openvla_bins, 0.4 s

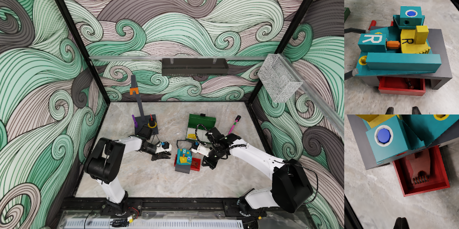R 170 269 808, -39 65 65, 49 -46 75, 0. L -20 239 863, 85 43 32, -14 76 -64, 20. Camera 879, 0 -64 -77

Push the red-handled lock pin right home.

128 133 132 162 102 100 0 128 128 128 128 129 129 54
